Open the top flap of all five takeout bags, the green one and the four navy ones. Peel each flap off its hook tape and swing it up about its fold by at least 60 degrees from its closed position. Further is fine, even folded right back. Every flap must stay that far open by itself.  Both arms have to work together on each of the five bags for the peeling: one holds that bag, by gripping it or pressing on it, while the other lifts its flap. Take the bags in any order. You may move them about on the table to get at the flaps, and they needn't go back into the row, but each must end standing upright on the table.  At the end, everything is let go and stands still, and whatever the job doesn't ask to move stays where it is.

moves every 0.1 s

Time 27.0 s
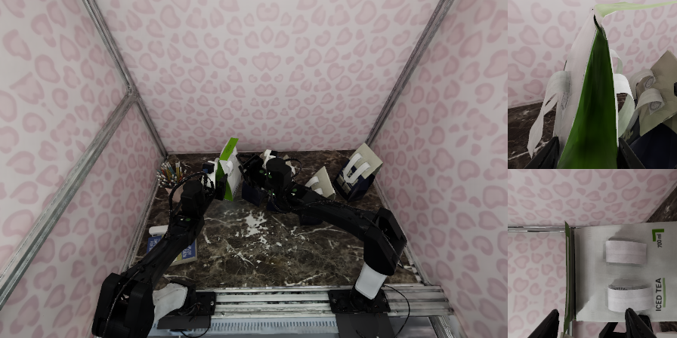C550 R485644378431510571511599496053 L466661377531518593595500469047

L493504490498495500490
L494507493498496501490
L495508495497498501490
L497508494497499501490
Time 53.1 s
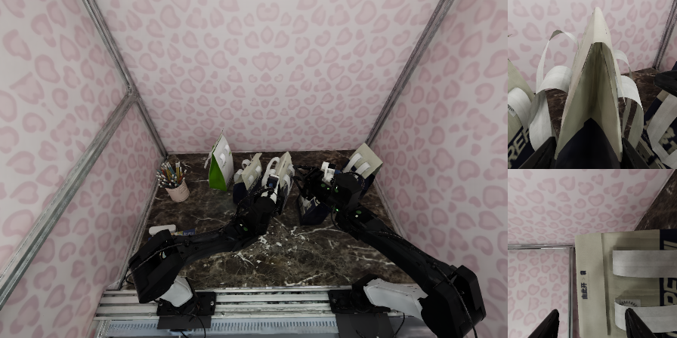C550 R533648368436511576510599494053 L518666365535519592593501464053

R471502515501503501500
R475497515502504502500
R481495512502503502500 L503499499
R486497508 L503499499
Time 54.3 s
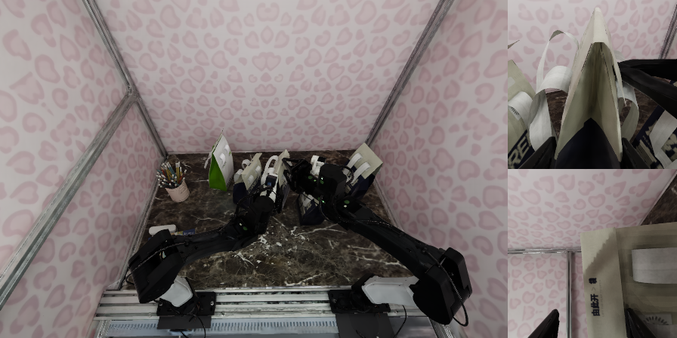C550 R525644372439515578513599491053 L518664366535517592594500465053

R507468495503500504500 L501505499
R505463496505499505500 L499505500
R499458499506499506500 L497506501498499502490
R494454501507499506500 L496507501498499503490
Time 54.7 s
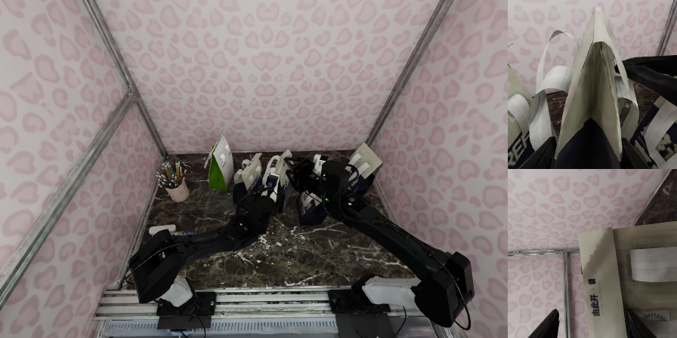C550 R527642371440520578516598487053 L519663365536516592593499464053

R490448502508499507500 L496508501498499503490
R490444505509500508500 L497510501498499503490
R499452503510497508500 L500511499498501504490
R509475500505495505500 L501502500
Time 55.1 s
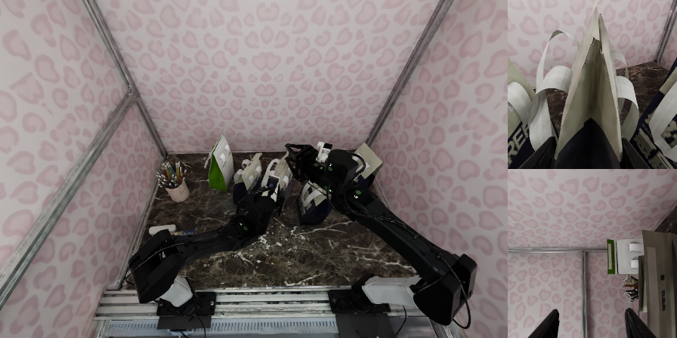C550 R526626372438509578510599496053 L518669365535524591593504463053

R522505500500494501500 L499498502503498497490
R530515500498493500500 L499497503505498494490
R532521497498492499500 L499507503505498494490
R530523495498491499500 L500514503505498493490
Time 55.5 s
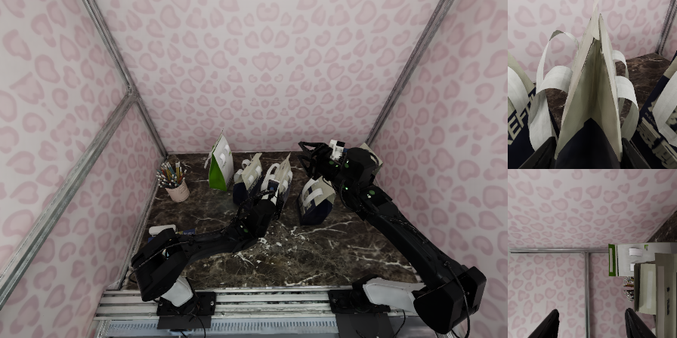C550 R538627373437508577508600497053 L518674364535525590593505462053

R527524495498490499500 L500510504506498493490
R526523494499490499500 L500509504505498494490
R525520494500490499500 L499506503503498496490
R524519494500490500500 L498504503502498497490
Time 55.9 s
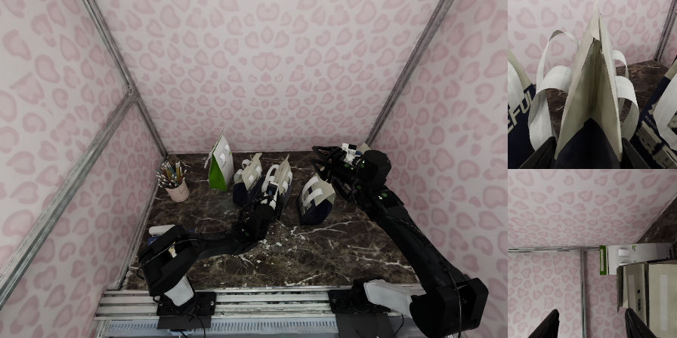C550 R550632373433510574509599495053 L518676365536519591593502463053

R523518494501491500500 L498502502501498499537
R522519494501491500500 L498502502501498499537
R520519493501491500500 L497501500501498499525
R520518494501492500500 L496497497501498498500
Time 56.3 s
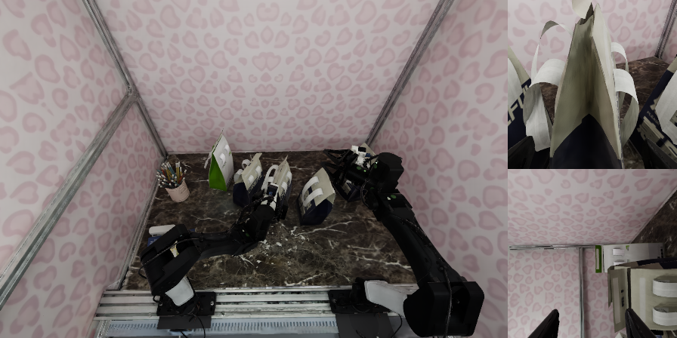C550 R559636373430509571508600495053 L518679365536521591593503463088

R519518494501492500500 L494495490502499497500
R518520495500492499500 L492492485502499497500
R517522496500493499500 L487488476503498496500
R516525498499493500500 L484479471504497494500
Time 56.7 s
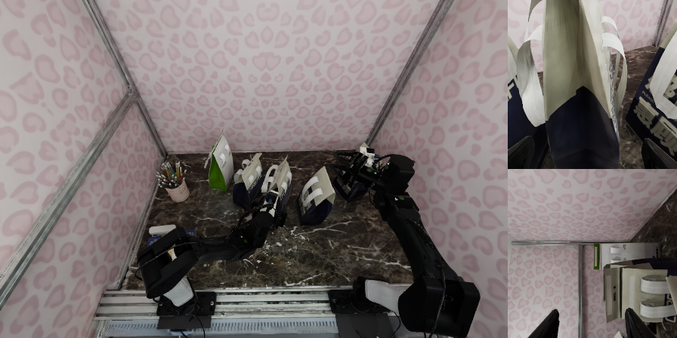C550 R567638372428508569509600498053 L517683358538524589592506460088

R514526499498494500500 L499476474504492493500
R512524499498495500500 L516479480504488493500
R509521499499495500500 L527483487503485494500
R508520498499495500500 L531485493502484494500
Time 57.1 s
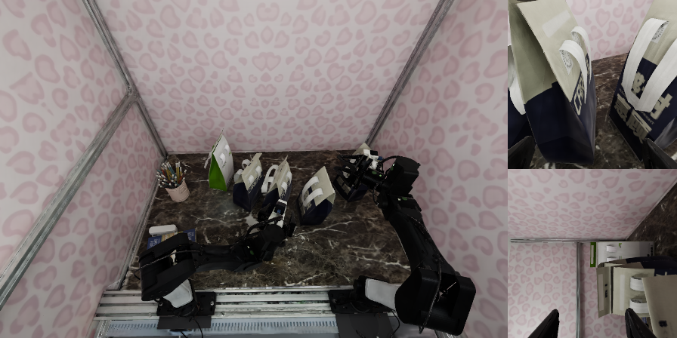C550 R571641372426508567509600498053 L525680349535522591593506463088

R509521499498496500500 L529485497502482494500
R509521500498497500500 L529484497502482494500
R508521500498497501500 L531486496502482495500
R507522500497497501500 L531488495501482496500
